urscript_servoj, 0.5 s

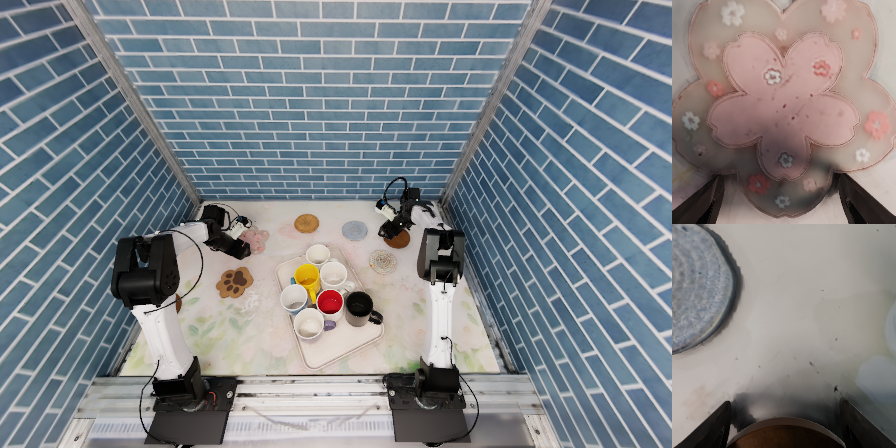R joints -3 147 122 -45 -23 -47, 570 -284 14, 35 36 -86, 72 -69 0, 74. L joints 6 123 83 -32 10 28, 465 312 14, 31 -15 -94, -42 -91 0, 83. Camera -56 -60 801, 64 -1 -77, -1 -100 1
servoj([-0.0585, 2.5598, 2.1296, -0.7851, -0.3979, -0.8153]) # right
rq_move(54) # right
servoj([0.0999, 2.1515, 1.4535, -0.5595, 0.1814, 0.4888]) # left
rq_move(28) # left

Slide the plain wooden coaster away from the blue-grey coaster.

servoj([-0.1665, 2.4829, 1.9858, -0.8496, -0.2973, -0.8684]) # right
rq_move(55) # right
servoj([0.1004, 2.1555, 1.4494, -0.5724, 0.1803, 0.4908]) # left
